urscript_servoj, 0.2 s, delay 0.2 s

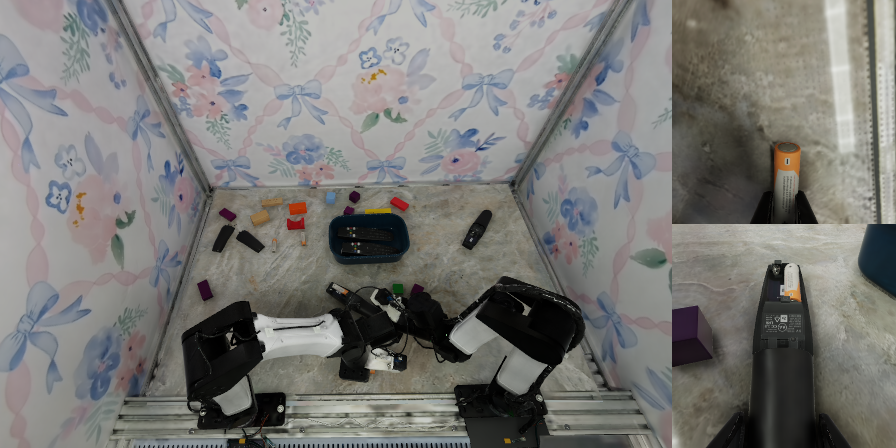R joints 47 100 15 54 -8 -5, 224 -33 16, 49 71 -50, 83 -56 0, 39. L joints -70 94 52 -37 5 31, 83 18 19, -4 -20 -98, -98 21 0, 13. Camera -118 68 882, 61 0 -80, -3 -100 -2
servoj([0.8271, 1.7383, 0.2687, 0.9450, -0.1337, -0.0924]) # right
rq_move(150) # right
servoj([-1.2234, 1.6457, 0.9025, -0.6517, 0.0935, 0.5327]) # left
rq_move(220) # left

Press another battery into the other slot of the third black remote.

rq_move(255) # right
servoj([-1.2125, 1.5932, 0.9706, -0.7814, 0.0889, 0.5427]) # left
rq_move(255) # left
